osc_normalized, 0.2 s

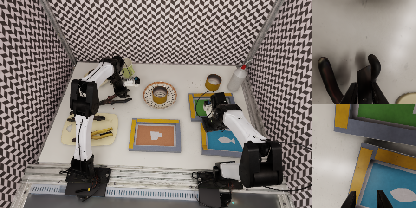R 235 -268 78, 20 7 -98, 22 -98 -2, 26. L 438 187 53, -2 -19 -98, -95 -32 8, 17. Camera -191 -28 926, 55 3 -84, 4 -100 -1

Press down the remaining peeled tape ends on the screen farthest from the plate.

[-0.175, 0.011, 0.004, -0.009, -0.007, -0.009, 0.40, -0.107, -0.070, 0.033, -0.002, -0.003, 0.100, 0.70]
